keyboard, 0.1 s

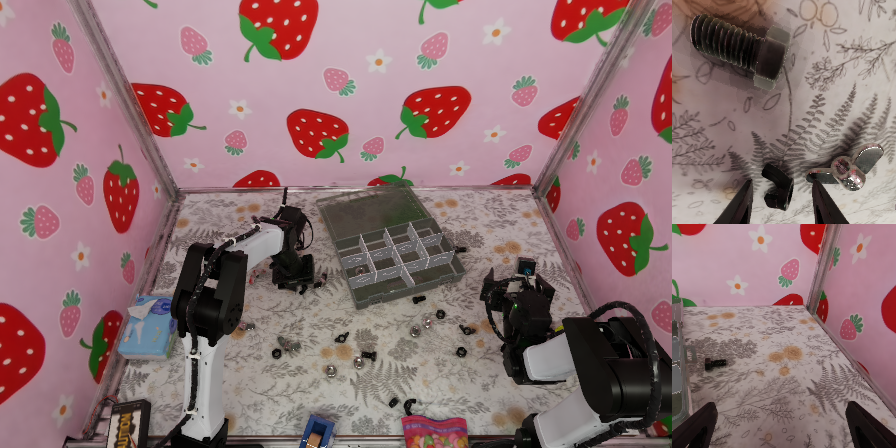R 398 785 484, 29 22 93, 96 -12 -27, 96. L -103 883 523, 21 98 3, 98 -21 6, 45. Camera 900, -2 77 64, 100 2 0

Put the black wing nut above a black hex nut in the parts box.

L> x45
